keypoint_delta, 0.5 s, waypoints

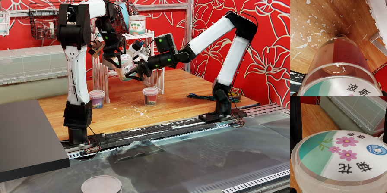R -62 366 1422, -90 30 30, 17 -39 91, 90. L -101 325 1417, 35 89 29, 17 -37 92, 83. Camera 550, 0 33 95, 100 0 0

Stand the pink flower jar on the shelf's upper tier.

R479500507495492491497491500 L500500500498505488502495512
